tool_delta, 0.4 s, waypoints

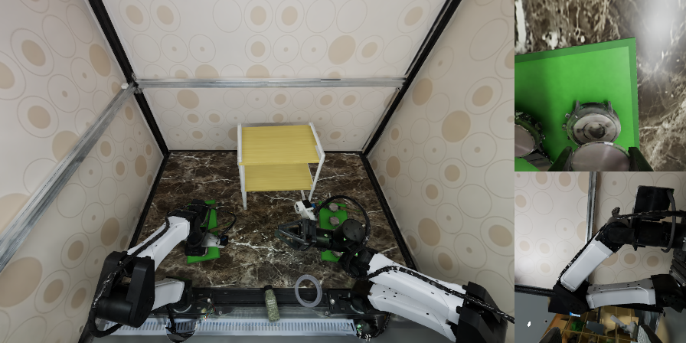R 73 585 258, -98 -12 13, -11 99 10, 53. L -217 830 292, 0 100 -2, 3 -2 -100, 39. Camera 876, 1 77 64, 100 -1 0

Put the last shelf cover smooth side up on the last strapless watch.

R500500500500500500501 L503494513501501500497
